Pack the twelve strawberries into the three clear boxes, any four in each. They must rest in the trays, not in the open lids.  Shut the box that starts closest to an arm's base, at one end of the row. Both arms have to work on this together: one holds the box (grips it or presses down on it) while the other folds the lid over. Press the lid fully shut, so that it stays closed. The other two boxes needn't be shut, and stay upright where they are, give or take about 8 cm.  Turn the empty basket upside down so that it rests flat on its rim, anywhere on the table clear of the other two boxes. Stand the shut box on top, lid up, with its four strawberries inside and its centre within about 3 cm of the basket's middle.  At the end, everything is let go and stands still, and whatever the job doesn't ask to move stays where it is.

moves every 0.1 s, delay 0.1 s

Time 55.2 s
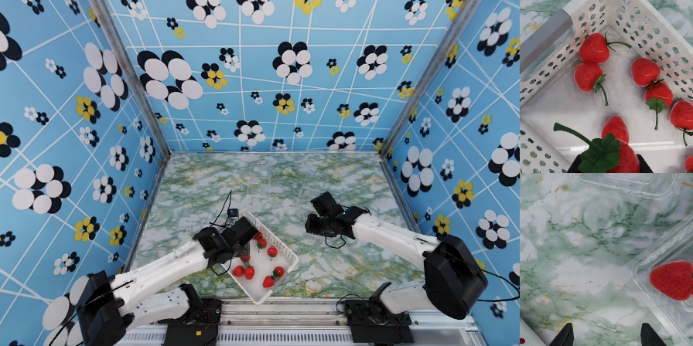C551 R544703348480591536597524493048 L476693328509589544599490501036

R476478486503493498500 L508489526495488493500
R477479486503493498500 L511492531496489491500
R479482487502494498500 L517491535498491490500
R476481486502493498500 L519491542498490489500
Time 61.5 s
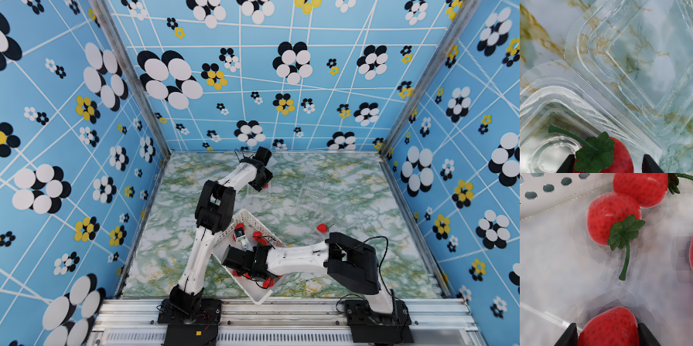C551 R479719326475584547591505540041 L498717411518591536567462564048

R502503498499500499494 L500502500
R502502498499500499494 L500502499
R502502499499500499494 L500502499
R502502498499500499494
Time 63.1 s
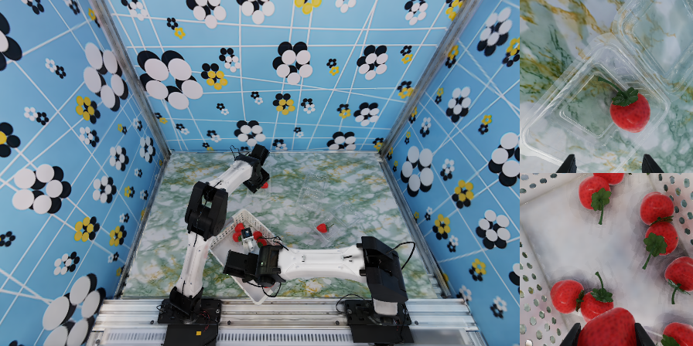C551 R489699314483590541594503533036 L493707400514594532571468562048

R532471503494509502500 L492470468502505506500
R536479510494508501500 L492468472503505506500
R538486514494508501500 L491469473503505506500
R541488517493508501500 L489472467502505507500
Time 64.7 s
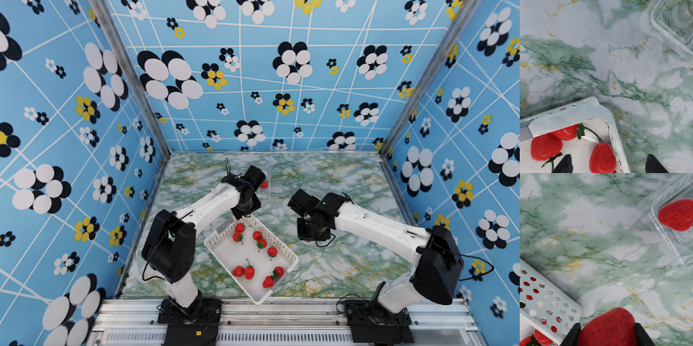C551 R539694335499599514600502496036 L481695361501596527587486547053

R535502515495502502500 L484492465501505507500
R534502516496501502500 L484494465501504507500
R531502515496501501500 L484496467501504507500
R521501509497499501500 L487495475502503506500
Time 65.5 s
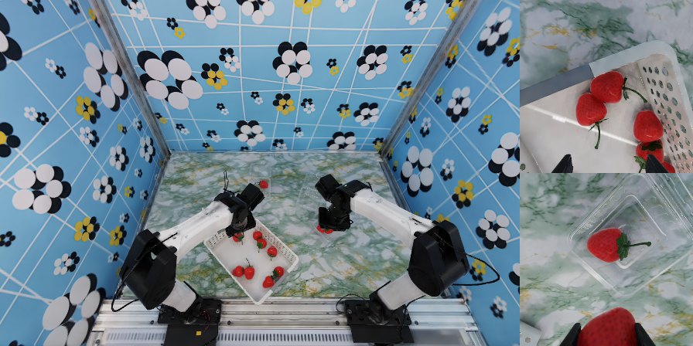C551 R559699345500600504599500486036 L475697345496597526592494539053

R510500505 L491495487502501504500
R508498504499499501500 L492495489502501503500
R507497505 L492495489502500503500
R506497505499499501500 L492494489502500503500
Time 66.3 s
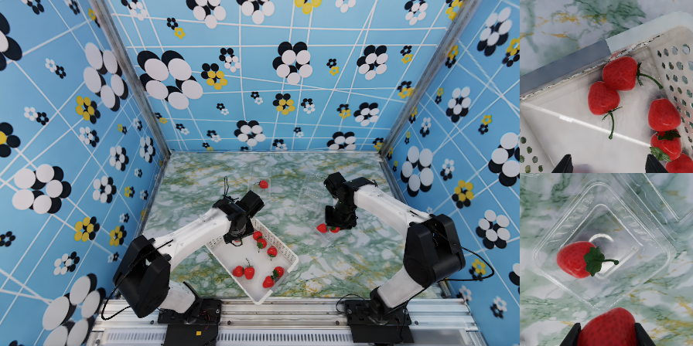C551 R565702347501600498599499483036 L474698340494596526593496536053

R498492504 L493494495502499502500
R498492504 L493493495502499502500
R498491504 L494493496503499502500
R498491504 L494493496503499502500
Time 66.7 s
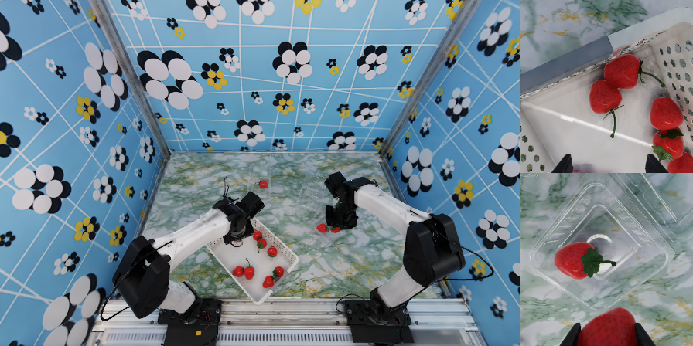C551 R566702347501600498599499483036 L474698339494597525593497536053

R498493504 L495494496
R499495502 L496497497
R500497500 L497500498
R500498500
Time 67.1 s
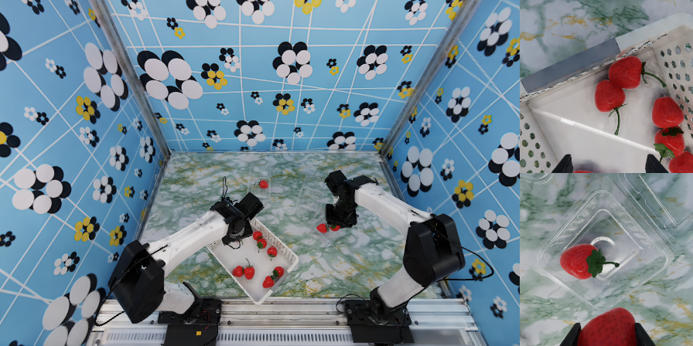C551 R565701348500600499599500484036 L472696338492596528593497537053

R500498501
R500498501
R500498501
hold
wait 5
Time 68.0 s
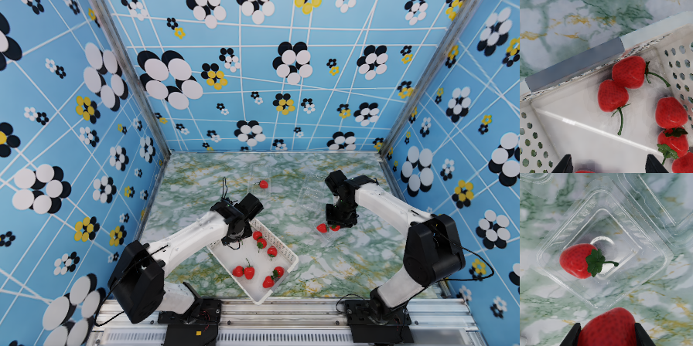C551 R565701348500600499599500484036 L472696338491596528593498537053

hold
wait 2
R501508509500502500500 L500513507499506502500
R503516518500504500500 L499526513498513504500
R503524526500505500500 L498537517498514504500
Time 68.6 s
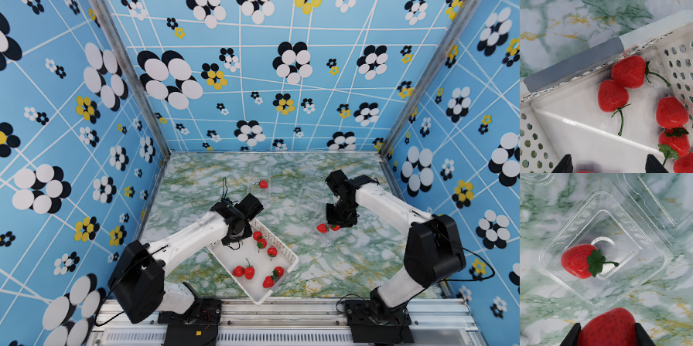C551 R565700348500600499599500484036 L472697338491596528593498536053

R503531529499505499500 L498543521498514504500
R502532527500504499500 L500540521500510501500
R502529526500504500500 L502537521501507499500
R501525520501503500500 L504529518502504498500
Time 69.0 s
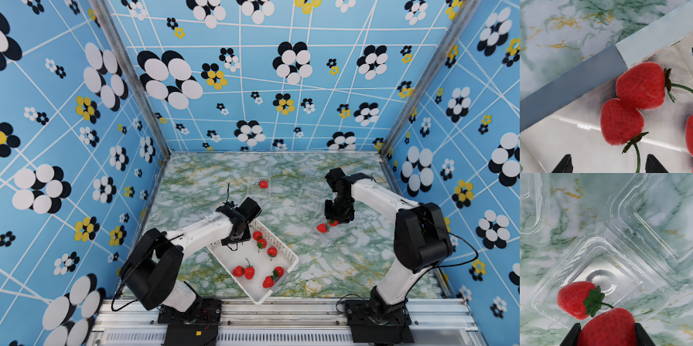C551 R567707355500600499598500479036 L470709341488596525597505525053

R500522516 L504523516502502497500
R499520508 L504517513502502497500
R499519504 L502514510
R500517501498501499514 L502511507500501498495
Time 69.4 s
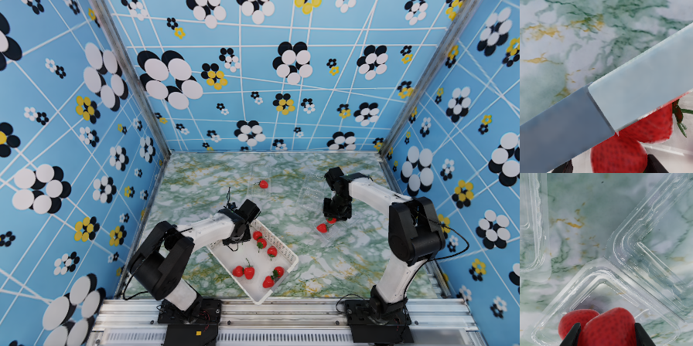C551 R567711361499600502597501477036 L470716345490595528598504522053

R501516498497501499511 L501508505499500499495
R502515496496501499506 L501507503498500499494
R502514496497501499500 L500506502498500499494
R502514496496501499500 L500505502498500499494
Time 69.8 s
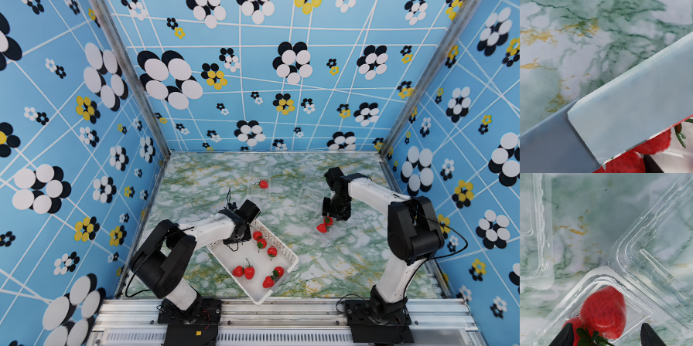C551 R567712362499600503597502477048 L470718346491595529598503521046

R501514495496501499500 L500505502498500499494
R501512495497501499500 L500504502499500499494
R501508496 L501502502499500499494
R500503498 L501500502500500499494
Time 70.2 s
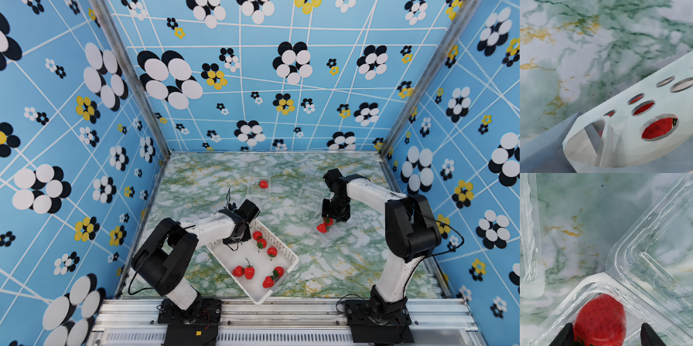C551 R567715361500600500597500477048 L470719346491596527598503522039

L501500501500500500494
L501500501500500500494
L501500501500500500495
L501499501501500500507
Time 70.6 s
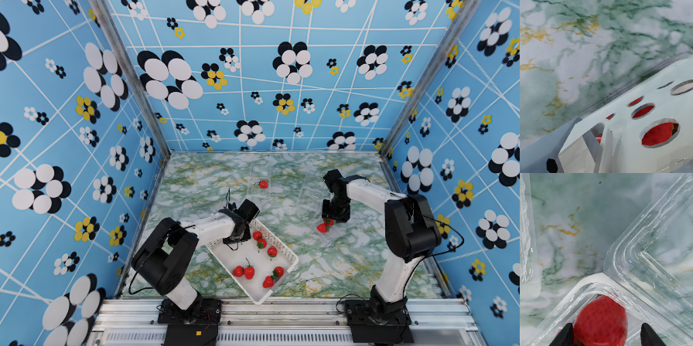C551 R567715361500600500597500476048 L470719346491596527598503521036

R498486498 L503479495501501500500
R497471497 L504459489501502500500
R491464494501501499500 L505446486503506501500
R484461492504502499500 L505442483504509502500
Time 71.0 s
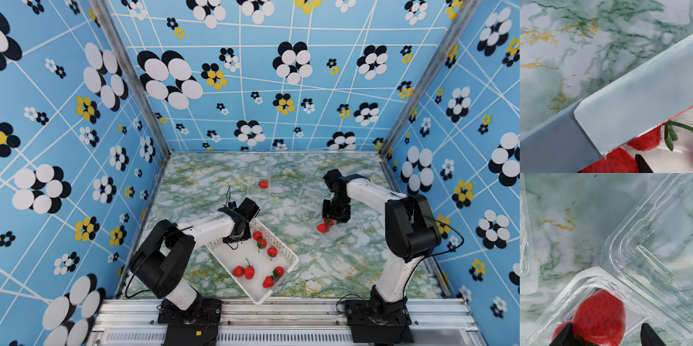C551 R567713360500600498597499475048 L471714346492596528598502520036

R483466490505502499500 L500457482502509504500
R477471485506503498500 L496463482502512507500
R473474483507505497500 L494462484503516509500
R478478486507504497500 L496467488504514507500
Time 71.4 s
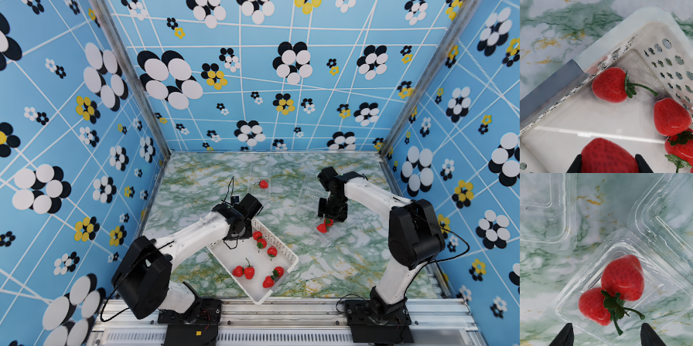C551 R560706357501600501597500474048 L474700342495595532599502510036

R477479484507506497500 L498470501506516507500
R477480483507507497500 L498476510506518508500
R483483486507507497500 L499481511506515507500
R478482484507506497500 L501485523507517507500
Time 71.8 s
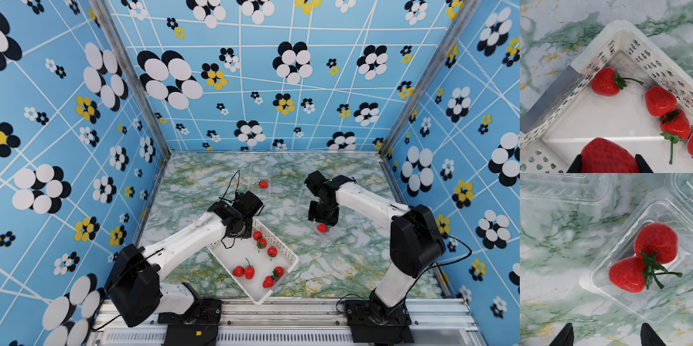C551 R550703352503600506596499472048 L475692342497593536600506494036

R477480484508507497500 L502491533507518507500
R482481487508506497500 L502493533507515506500
R477478487509506498500 L506492538508517504500
R475475488510508498500 L509490542509520504500
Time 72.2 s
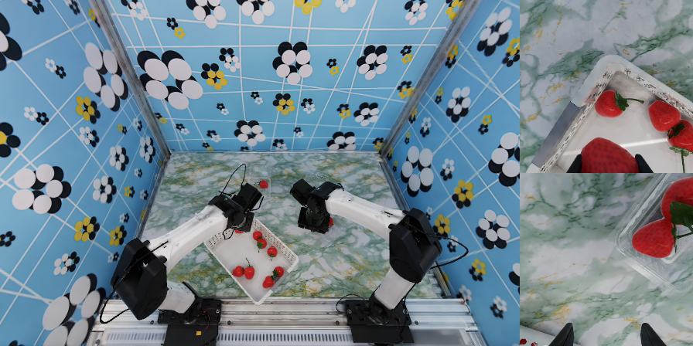C551 R543702346506600508595497470048 L475691349497592539597512481036

R479475492510507499500 L509490538509517502500
R476477489509507498500 L511490540509518502500
R477480487509508497500 L512490542509520502500
R482483490508507497500 L511490538508517502500
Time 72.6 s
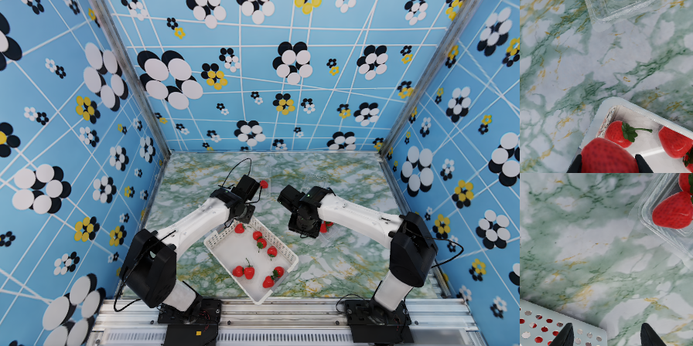C551 R533697341507599515593499464048 L476691360500590544592518464036

R478488486507506496500 L512490540509519502500
R478491486507507495500 L513490541509521502500
R481491490507506496500 L512489537509517501500
R477492486508506496507 L512491540509518501500
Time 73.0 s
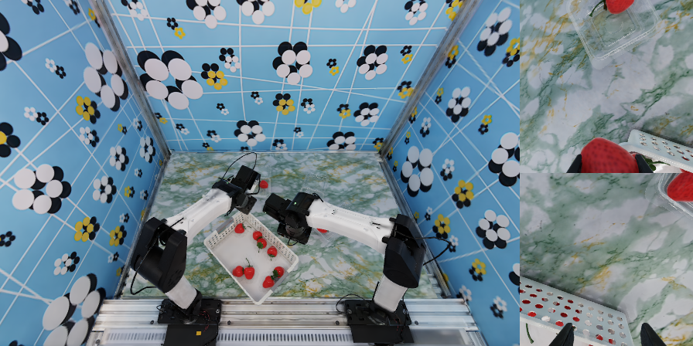C551 R524695335509598519592499461048 L478692372504588547584523451036

R476492485509507496507 L514492542510521502500
R480492489508506496500 L512492537509517501500
R480495488508506496500 L512498535509518502500
R484495490508507496500 L512500531509518501500
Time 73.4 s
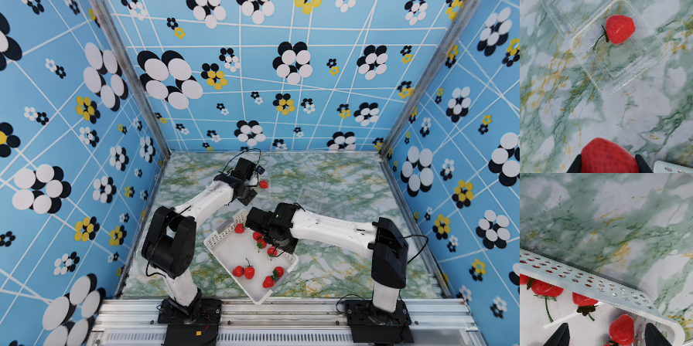C551 R514695329512597523591499458053 L480693382509586550574528439036

R483496491508506496500 L512502532509517501500
R490495493506504496500 L510498524508512500500
R494496495506504496500 L510496522508511499500
R496496498506503496500 L510494520508510498500
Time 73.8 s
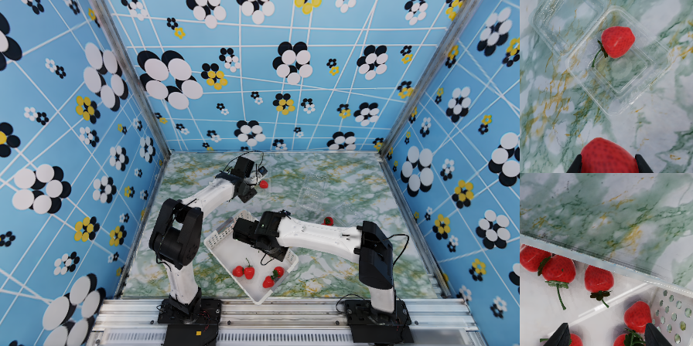C551 R508696326515595526588499453053 L481697389513585551564532430036

R494497497506502497500 L509496521507509498500
R494497496505501497500 L508497519506508499500
R495496497505501497500 L508496517506507499500
R496495499505501497500 L508495515506507498500
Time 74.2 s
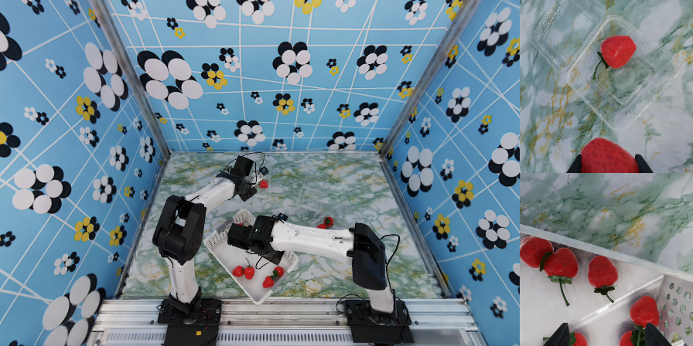C551 R505697324516595528587499451053 L482699393516584552558535426036

R496496499505501497500 L507495515506506498500
R497496498505501497500 L507495515506506498500
R498495499505501497500 L507495514505505498500
R500494500504500497500 L507492511505504497500
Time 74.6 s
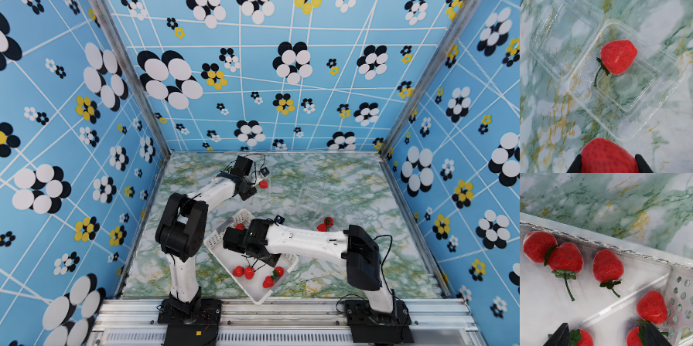C551 R502698323517594529586500449053 L483701395518583553554537424036

R502494502504500497500 L506490510504502497500
R504493502503499497500 L506490508504502497500
R504494502503499497500 L506490507504501497500
R503493502503499497500 L505492506503501497500
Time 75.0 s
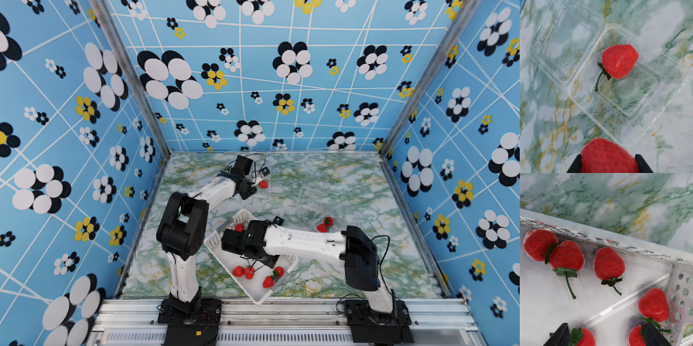C551 R502698322518594529586500449053 L483701396519583553552537423036

R503493502503499497500 L505492506503501497500
R503495502503499498500 L504492506503501497500
R503497501 L503494505503500498500
R502499500 L501496503
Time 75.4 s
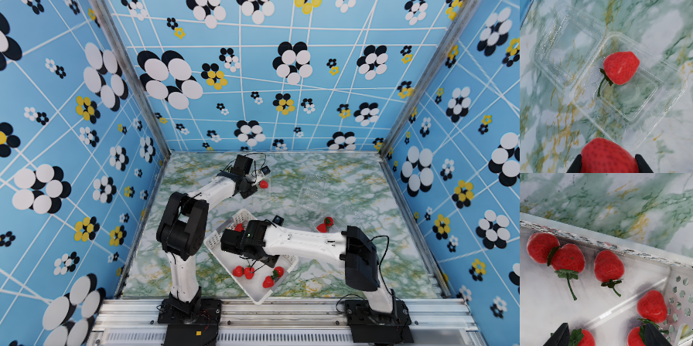C551 R502697323519593531586500449053 L484700397521581554552538424036

L501498501
hold
hold
hold
